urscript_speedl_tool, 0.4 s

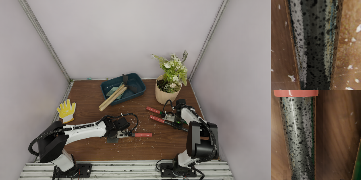R 275 855 400, 6 99 12, 44 -14 89, 50. L -153 845 323, -9 96 25, 1 26 -97, 21. Camera 883, -1 76 65, 100 1 0

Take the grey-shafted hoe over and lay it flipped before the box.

speedl(in_tool([0.000, -0.002, -0.001, 0.00, 0.00, 0.00]), a=5) # right
rq_move(117) # right
speedl(in_tool([0.000, -0.001, -0.001, 0.00, 0.00, -0.01]), a=5) # left
rq_move(255) # left
